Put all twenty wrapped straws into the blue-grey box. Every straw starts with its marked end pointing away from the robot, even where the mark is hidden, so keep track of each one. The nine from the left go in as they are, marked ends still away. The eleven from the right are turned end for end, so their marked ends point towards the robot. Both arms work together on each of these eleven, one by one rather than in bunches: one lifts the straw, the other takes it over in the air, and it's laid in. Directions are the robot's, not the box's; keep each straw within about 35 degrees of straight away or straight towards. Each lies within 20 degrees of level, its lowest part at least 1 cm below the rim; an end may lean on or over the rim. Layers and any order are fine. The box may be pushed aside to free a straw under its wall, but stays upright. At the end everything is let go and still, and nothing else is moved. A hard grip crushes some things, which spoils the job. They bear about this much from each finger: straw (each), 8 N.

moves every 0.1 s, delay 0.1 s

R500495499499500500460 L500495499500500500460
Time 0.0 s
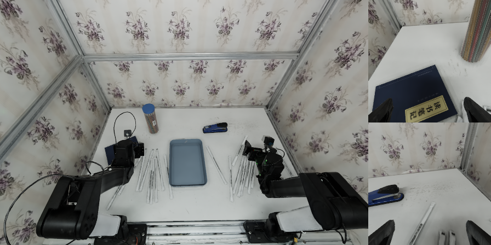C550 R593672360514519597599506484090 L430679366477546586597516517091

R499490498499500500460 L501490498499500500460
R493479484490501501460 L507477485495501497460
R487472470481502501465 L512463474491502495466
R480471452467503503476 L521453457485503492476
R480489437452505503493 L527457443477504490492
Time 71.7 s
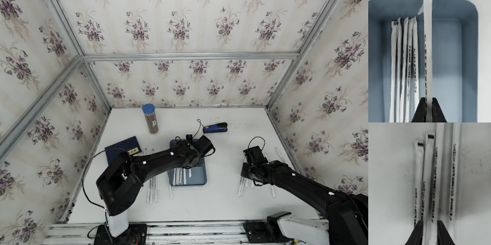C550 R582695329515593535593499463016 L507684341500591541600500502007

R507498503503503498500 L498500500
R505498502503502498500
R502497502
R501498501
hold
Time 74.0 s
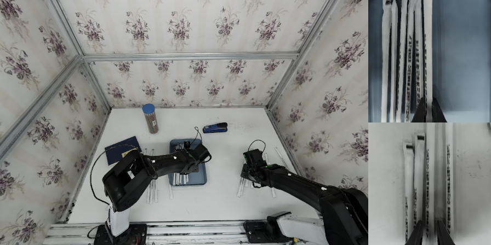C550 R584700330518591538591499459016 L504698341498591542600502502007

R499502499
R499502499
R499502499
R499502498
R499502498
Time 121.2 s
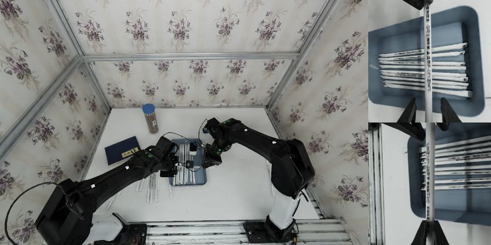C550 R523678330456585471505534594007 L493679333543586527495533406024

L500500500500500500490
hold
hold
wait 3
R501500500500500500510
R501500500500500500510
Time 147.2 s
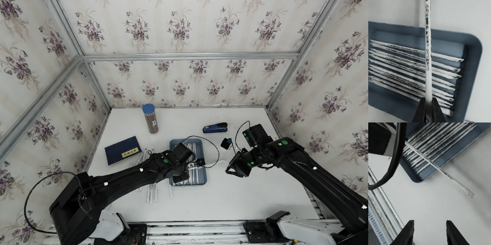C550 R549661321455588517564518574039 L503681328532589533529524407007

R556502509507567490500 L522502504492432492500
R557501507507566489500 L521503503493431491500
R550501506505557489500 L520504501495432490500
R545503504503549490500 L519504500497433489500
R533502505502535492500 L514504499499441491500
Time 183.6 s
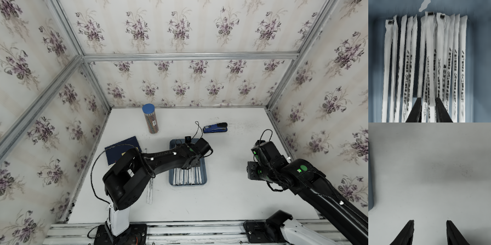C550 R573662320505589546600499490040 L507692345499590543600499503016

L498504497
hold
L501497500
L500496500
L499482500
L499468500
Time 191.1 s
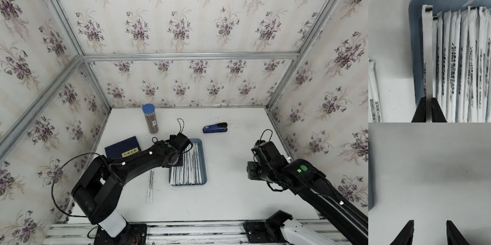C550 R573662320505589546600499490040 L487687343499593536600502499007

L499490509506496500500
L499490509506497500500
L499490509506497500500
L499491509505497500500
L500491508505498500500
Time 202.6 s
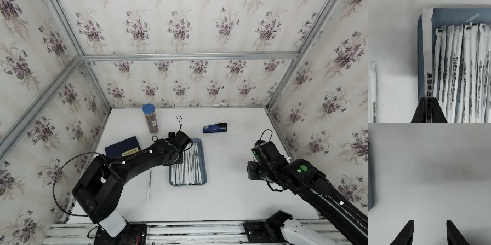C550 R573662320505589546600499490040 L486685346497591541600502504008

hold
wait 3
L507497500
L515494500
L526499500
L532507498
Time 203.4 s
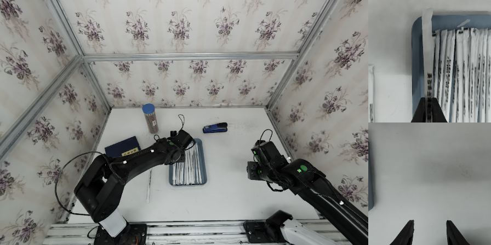C550 R573662320505589546600499490040 L489683347498590543600501503008

L527520497497499501500
L521529496497498501500
L509531497498497501500
L504530500500497500500
L499521501
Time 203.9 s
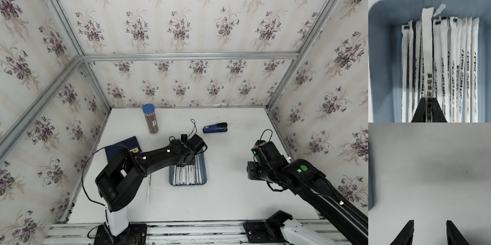C550 R573662320505589546600499490040 L501691347498591541600502501008

L497516498
L496511497
L495509496
L494509495
L493510494498499502500
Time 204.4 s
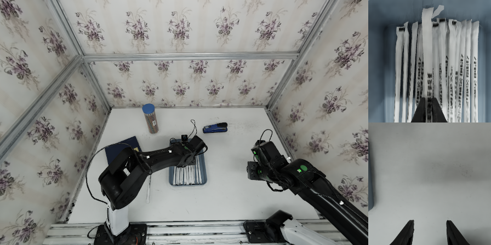C550 R573662320505589546600499490040 L502693348499590543600500502008

L493510494497499502510
L494508494498499502510
L496505497498499501506
L497503498
L499501499
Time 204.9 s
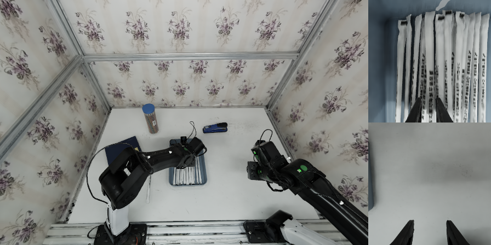C550 R573662320505589546600499490040 L500695347498591542600501503017

hold
L499499499
L500497499
L500483499
L501469500
L493455497
L485444493502500498500
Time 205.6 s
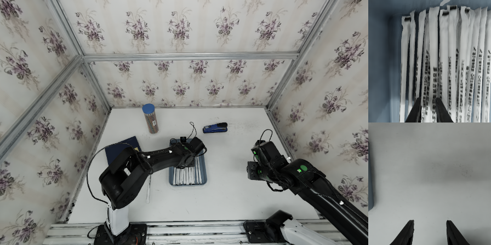C550 R573662320505589546600499490040 L499695346495592540600504503017

L459451479503500498500
L436463469502500498500
L418490459
L418507458
L432519463500503498500
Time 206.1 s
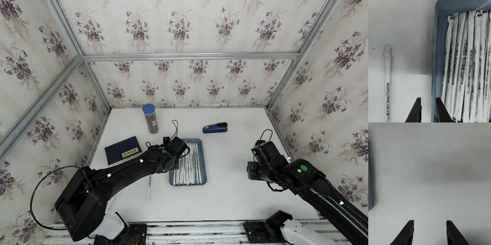C550 R573662320505589546600499490040 L477683335493591540600504507017

L444523471502505497500
L472522488504506495500
L493521500505507495500
L509510510506507495500
L512501512506505495500
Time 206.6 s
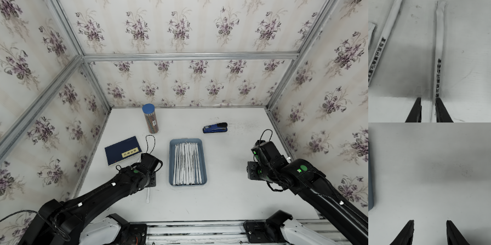C550 R573662320505589546600499490040 L455695323492593536600506508017

L511495511505504495500
L508495508504503496500
L507496506503503497500
L506496505503503497500
L505497503502502498500
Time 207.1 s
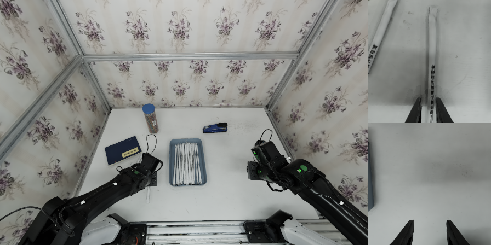C550 R573662320505589546600499490040 L456695325495592540600503506017

L503498502
L502498501
L501498501
hold
hold
hold
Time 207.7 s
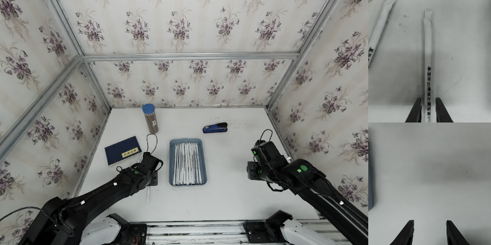C550 R573662320505589546600499490040 L458695326497591541600502504017

hold
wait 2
L500503500500500500507
L500506501500500500507
L500510501
L500514500
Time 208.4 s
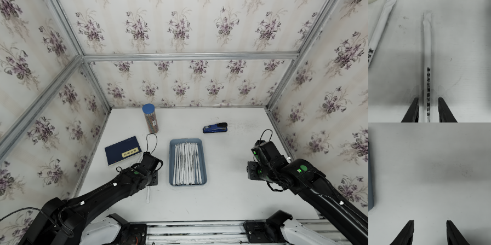C550 R573662320505589546600499490040 L458695326497591542600501504024

L500515499
L500513500
L500509501
L500508501
L500507500
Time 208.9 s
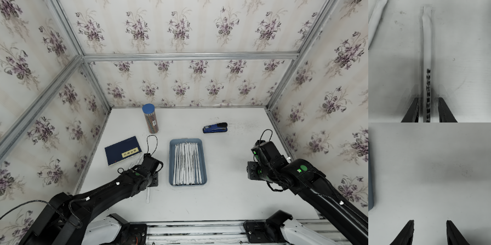C550 R573662320505589546600499490040 L458698326498591542600501504024

L499506499
L499506498
L499506498
L499506498
L499504498
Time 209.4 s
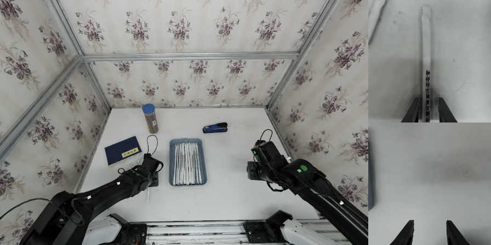C550 R573662320505589546600499490040 L458699326498591542600501504024

L499502499
hold
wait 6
L500500500
L500500500500500500484
L500500500500500500484
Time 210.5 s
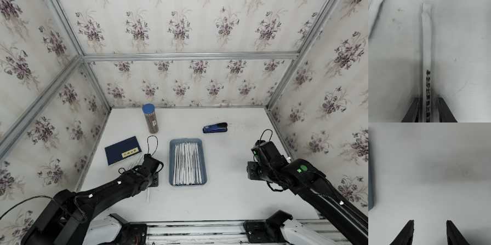C550 R573662320505589546600499490040 L458700326497591542600501504019

L500500500499500500493
hold
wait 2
L501490499
L501479499
L514461509
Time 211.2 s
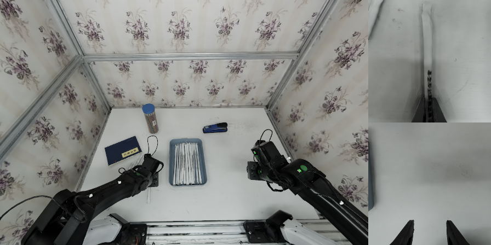C550 R573662320505589546600499490040 L458700326497591540600502504007

L528445521
L550445537503500499500
L561457543
L557483539499497502500
L549497536500496502500
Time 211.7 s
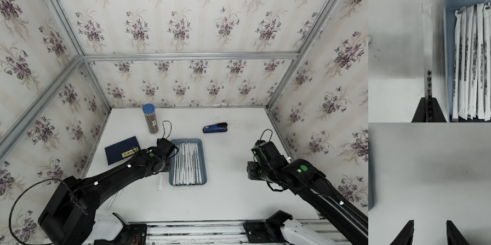C550 R573662320505589546600499490040 L477683338501591540600499499007

L525502523502495502500
L509501513503495502500
L499496507504495501500
L498492507505496500500
L499492506505497500500
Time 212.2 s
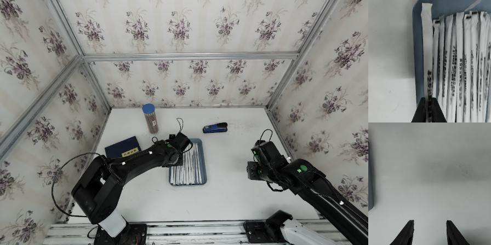C550 R573662320505589546600499490040 L486686343498593538600502500007

L499493506504497500500
L499492506504497500500
L499493506504497500500
L500493506504498500500
L501493505503498500500
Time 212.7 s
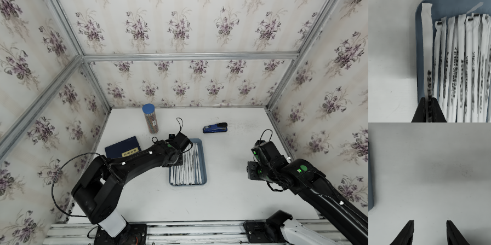C550 R573662320505589546600499490040 L486686344497592539600502502007

L502494504503499499500
L502494503
L502496502
L501497501
L501497501
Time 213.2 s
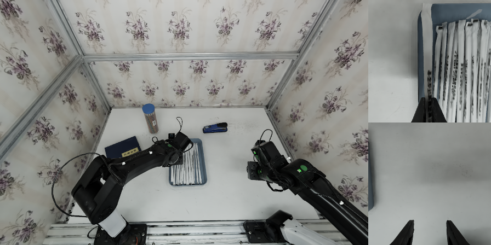C550 R573662320505589546600499490040 L486685345497591541600502503007

L501497501
L501497500
L501497500
L501498500
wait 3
L506499500
L512497500
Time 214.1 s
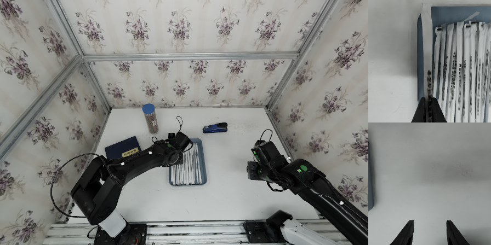C550 R573662320505589546600499490040 L486685345497591541600502503007

L522504501
L526514500
L522530498496498504500
L516540497495498505500
L506539498497497504500
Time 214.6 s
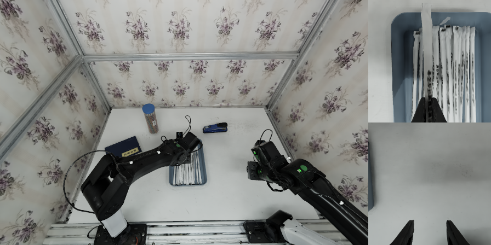C550 R573662320505589546600499490040 L497685345500590543600499501007

L501535501498497502500
L497527501499498502500
L494525498498498503500
L491523496497499504500
L491521495497499505500
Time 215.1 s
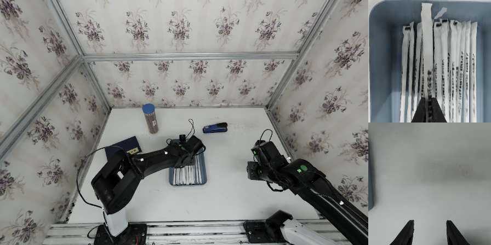C550 R573662320505589546600499490040 L500690346501590544600498502007

L490521494496499505500
L490521494496499505500
L490521494496499505510
L491518494496499505510
L494511497497499503506
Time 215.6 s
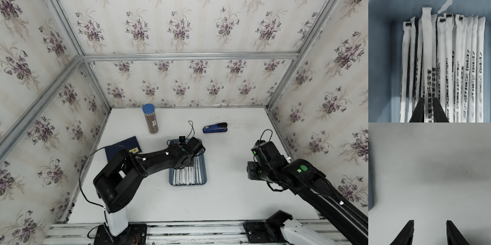C550 R573662320505589546600499490040 L499694346499590543600500503013

L497503499
L498500499
hold
L499498499
L499497499
L499483499
L499468500
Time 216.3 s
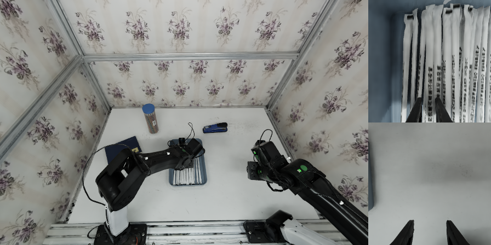C550 R573662320505589546600499490040 L498695345497591541600502503016

L484454498501503499500
L470443498503506497500
L443454492503511497500
L423475485501515498500
L415503479498520500500
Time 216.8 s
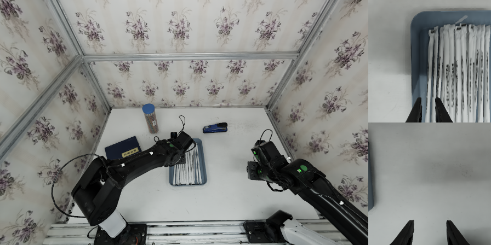C550 R573662320505589546600499490040 L489683345498590543600501502016

L420515482499523499500
L427517487501527497500
L431516491504529496500
L441514495507530496500
L449513498508530496500
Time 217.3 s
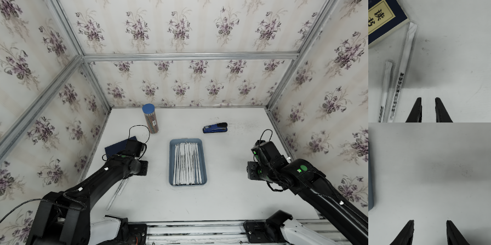C550 R573662320505589546600499490040 L443692334501594533599502490016

L474505504509527496500
L492499510509523497500
L507496511508518497500
L509495509507513497500
L508495508506508497500
